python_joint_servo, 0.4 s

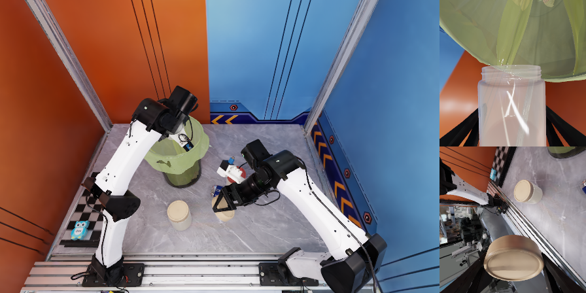R joints 31 75 78 -79 -44 3, 148 -80 264, -19 69 -70, 46 -56 -68, 83. L joints -37 123 154 -89 -42 110, 425 123 353, 72 31 -63, -58 76 -29, 83. Camera -117 -61 868, 64 -1 -77, 0 -100 0
right.servo_j([0.545, 1.306, 1.354, -1.375, -0.764, 0.056])
right.gripper.move(0.083)
left.servo_j([-0.649, 2.154, 2.688, -1.553, -0.740, 1.923])
left.gripper.move(0.083)

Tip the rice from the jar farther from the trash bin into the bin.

right.gripper.move(0.073)
left.servo_j([-0.722, 1.825, 2.360, -1.467, -0.541, 1.596])
left.gripper.move(0.073)
